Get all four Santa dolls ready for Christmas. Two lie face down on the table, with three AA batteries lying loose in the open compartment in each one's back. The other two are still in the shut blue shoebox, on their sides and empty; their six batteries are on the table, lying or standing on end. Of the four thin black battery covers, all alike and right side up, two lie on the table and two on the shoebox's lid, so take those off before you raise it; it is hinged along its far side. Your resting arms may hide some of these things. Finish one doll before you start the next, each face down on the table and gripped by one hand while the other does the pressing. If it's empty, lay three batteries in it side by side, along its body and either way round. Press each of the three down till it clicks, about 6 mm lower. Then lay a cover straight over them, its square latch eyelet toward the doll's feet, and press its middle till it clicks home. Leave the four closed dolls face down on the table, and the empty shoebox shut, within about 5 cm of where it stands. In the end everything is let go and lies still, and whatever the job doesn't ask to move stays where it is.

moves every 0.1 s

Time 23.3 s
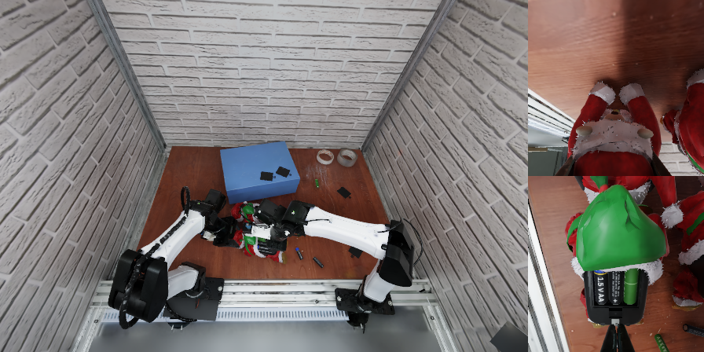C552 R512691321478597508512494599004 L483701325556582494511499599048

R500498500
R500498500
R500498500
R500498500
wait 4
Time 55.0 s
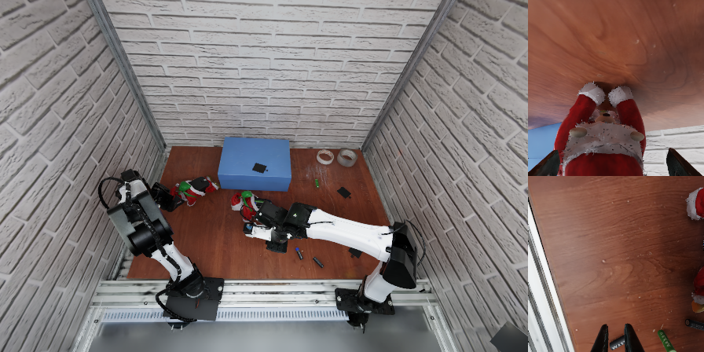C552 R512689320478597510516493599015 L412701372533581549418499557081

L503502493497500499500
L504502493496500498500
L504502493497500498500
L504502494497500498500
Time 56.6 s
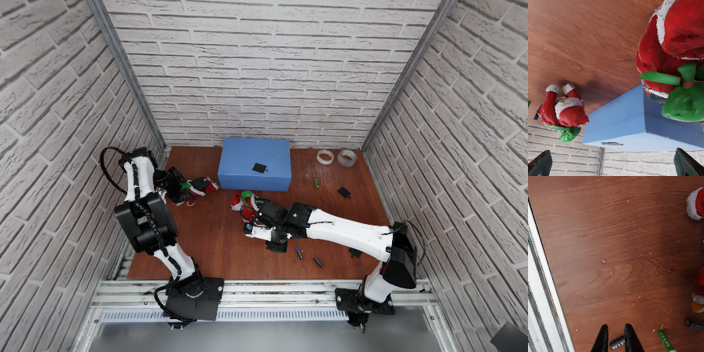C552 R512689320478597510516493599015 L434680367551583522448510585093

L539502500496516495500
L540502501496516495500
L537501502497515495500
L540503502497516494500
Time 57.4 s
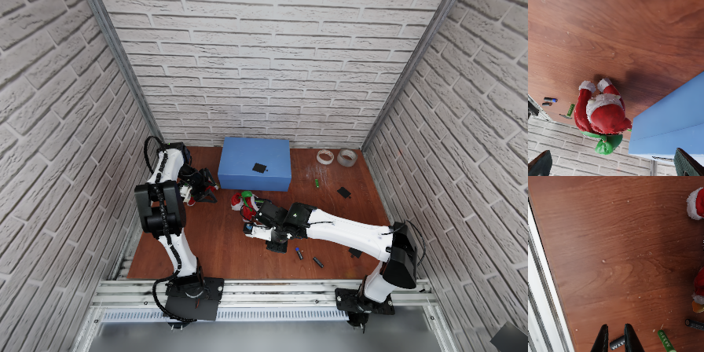C552 R512689320478597510516493599015 L458686368559581494480522596093

L534502501496512494500
L529503499497509494500
L524502499498506495500
L520502499498504496500
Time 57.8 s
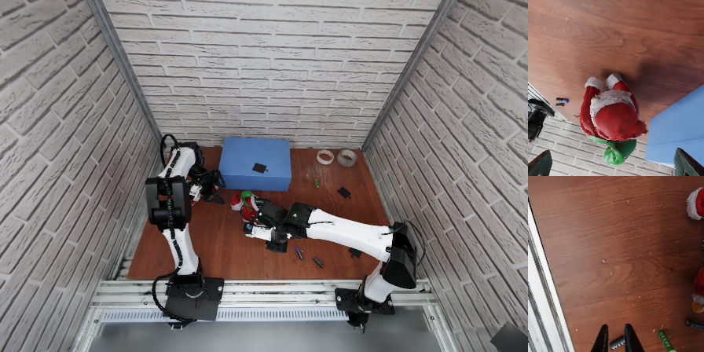C552 R512689320478597510516493599015 L466689368560579485491525596093

L517503500498504496500
L515504501498503496500
L511502502499501496500
L510501502500500497500
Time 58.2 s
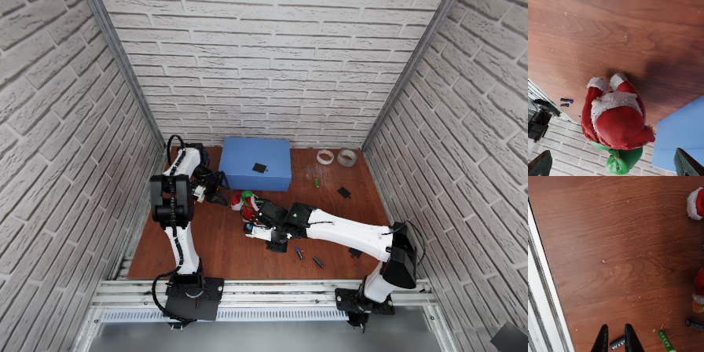C552 R512689320478597510516493599015 L469691368560578481495527596093

L510501501501500497500
L511503500500500497500
L511504498500499497500
L509502499500499497500
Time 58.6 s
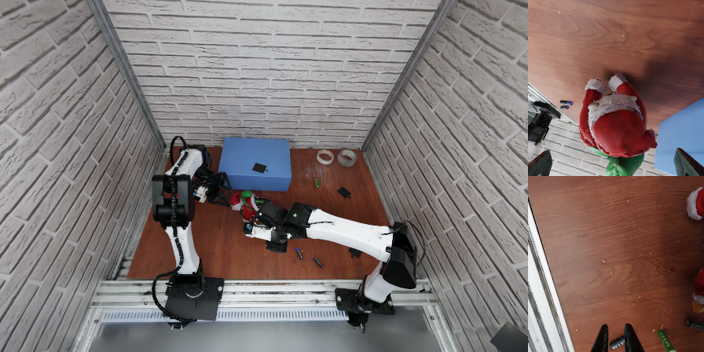C552 R512689320478597510516493599015 L471693367560578481497527596093

L507499500499498497500
L506496502500498497500
L505495501500498497500
L505495501500498497500
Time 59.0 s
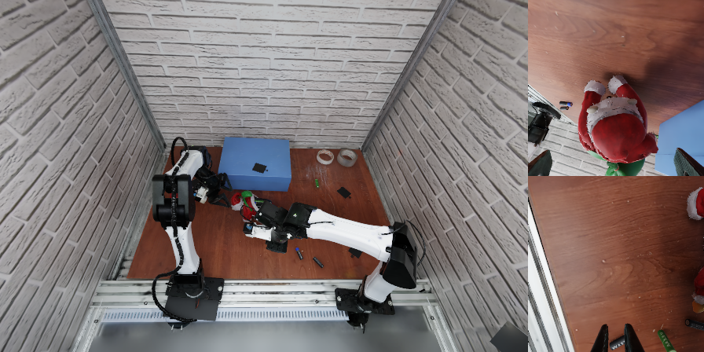C552 R512689320478597510516493599015 L471694367560577481497526596093

L505495500499498498500
L504495500
L503496500
L502496500
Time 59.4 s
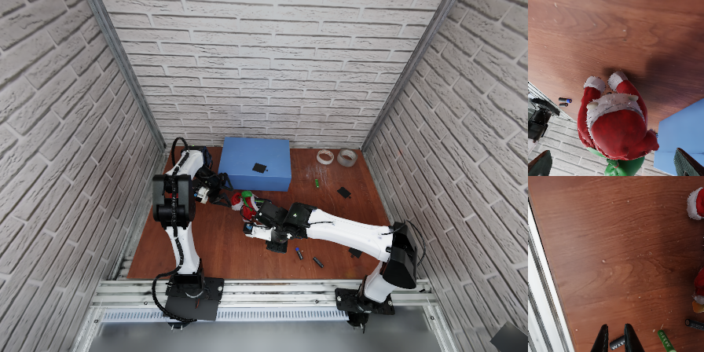C552 R512689320478597510516493599015 L472693368562576481496527596093

L501497500
L500498500
L500498500
L500498500
L500498500
L500498500
L499498500
L499498500
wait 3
L505507499
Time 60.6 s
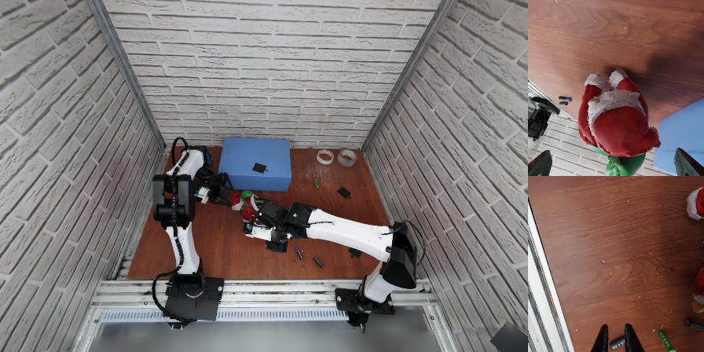C552 R512689320478597510516493599015 L472693368562576481496528596093

R499500500 L511515498
L515522497
L517528497501500501500
L514525501
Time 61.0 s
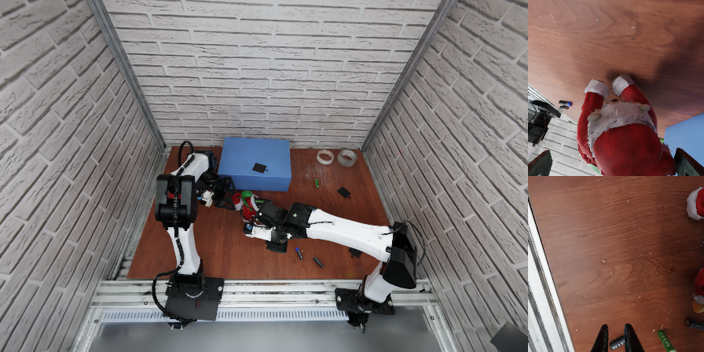C552 R512689320478597510516493599015 L477698365561576479497529596093

L512522503
L507514505503499500500
L504510504
L502507503501499500493
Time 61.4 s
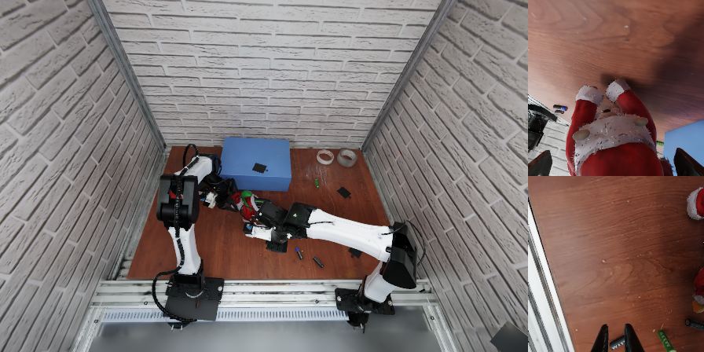C552 R512689320478597510516493599015 L479701366561577481497527596091

L501506501501499500493
L501506500500500500486
L501506500500500499486
L501505500500500499486
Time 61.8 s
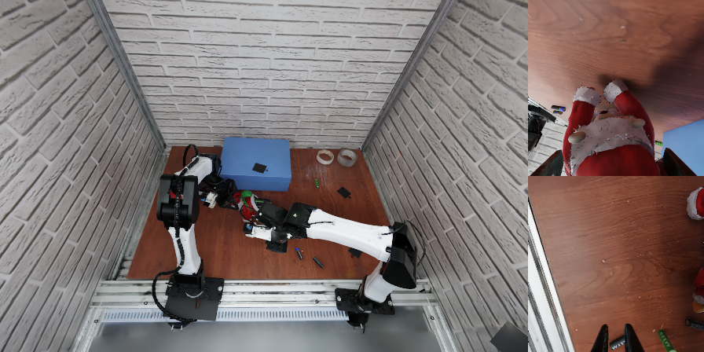C552 R512689320478597510516493599015 L479701366561577481496526596073

L501504500500500500486
L500503500500500500486
L500502500500500500486
L500502500499500500486
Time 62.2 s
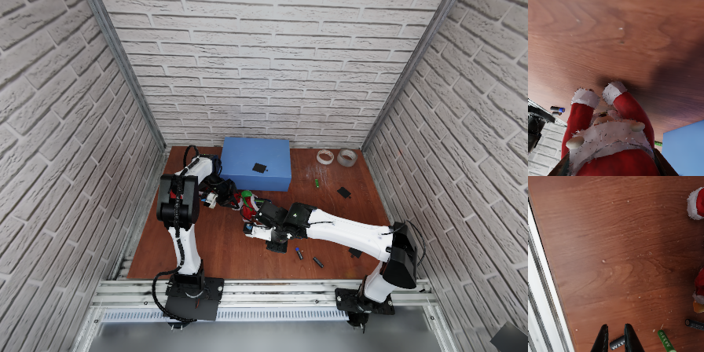C552 R512689320478597510516493599015 L479702367561577482496526597054

L500501499499500500486
L500501499499500500486
L500501499499500500486
L500501499499500500493
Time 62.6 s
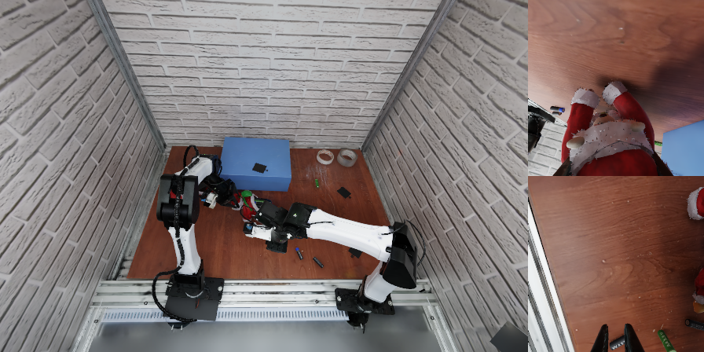C552 R512689320478597510516493599015 L479702367561577482496526597050

L500501499499500500493
L500499496504500500493
L500497492508499501490
R500501515500498499494 L500495489513499502490
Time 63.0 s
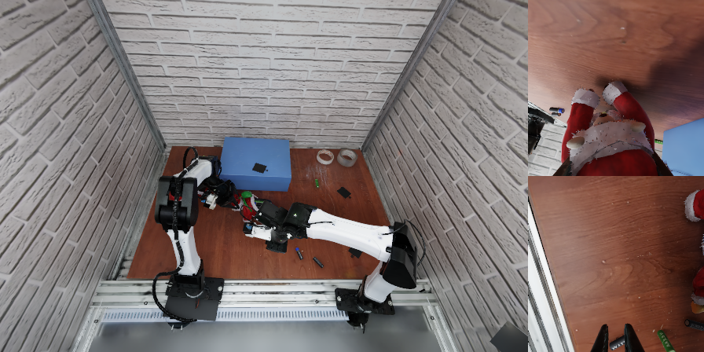C552 R512689320477597510516493599013 L479702365561578485496522598050

R500501530499496499494 L500493487515499503490
R500502528499496499492 L500494493511499503490
R504506532499494498494 L500494496512499503490
R503506531498491497500 L500494499514498502490
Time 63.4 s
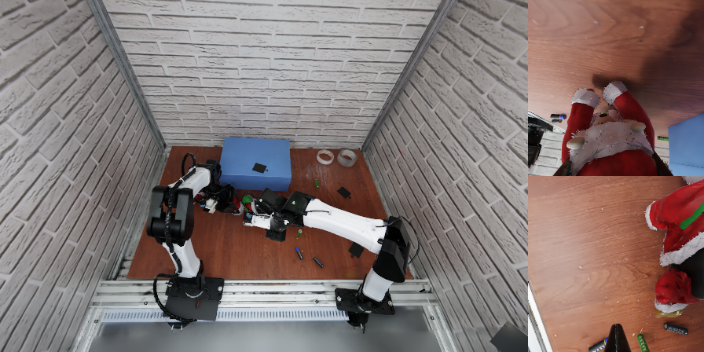C552 R511688330477597512515491599000 L480701360560580493495512599050

R500505526498490498500 L500494499514498502490
R501505531497490498500 L500494499515498503490
R503506530497489497500 L500495500515498503490
R502505527497490498500 L500495501515498502490
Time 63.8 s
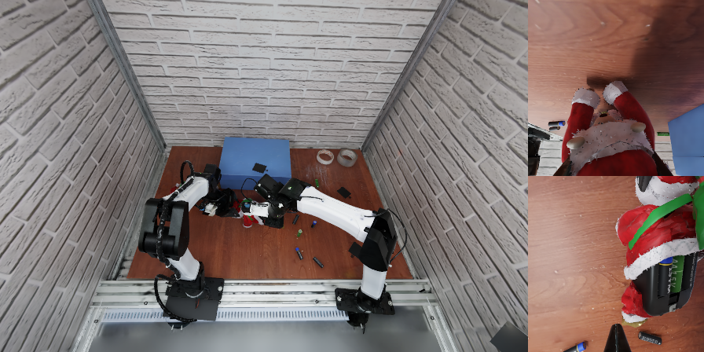C552 R509688342477597512508490599000 L480701357559581503494501600050

R503507523496490498500 L499496502515498502490
R504507516496491497500 L499496503514498502490
R503506514496492498500 L499496504513498502490
R504507511496493498500 L499496504512498502490
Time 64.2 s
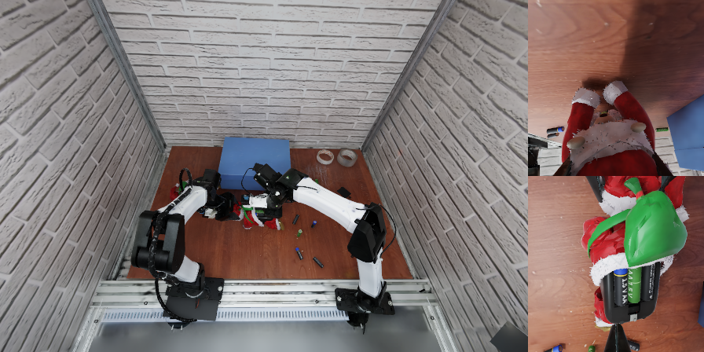C552 R508688350476597511502490599000 L480701354558581511493492599050

R505507506495494498500 L499496506510498502490
R505507505495495498500 L499497505510498502490
R504507504496496498500 L499498505510498502490
R504507505496496498500 L499498504511498502490
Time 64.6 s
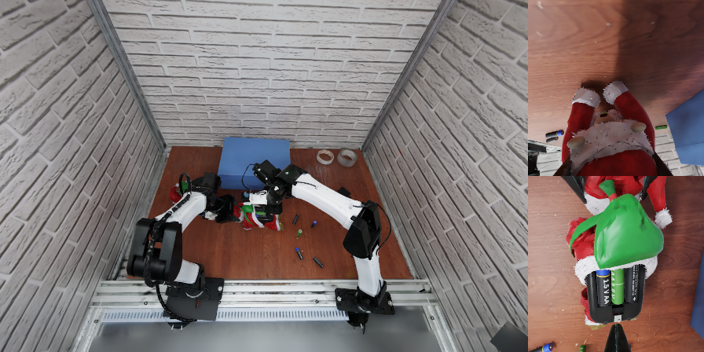C552 R508688353477597509499490599000 L480701353558580516492486599050

R504508505496496498500 L499499504511498503490
R505508503496497498500 L498498506509498502490
R505508500495498498500 L498499506509498502490
R505508498495498499500 L498499506509498502490
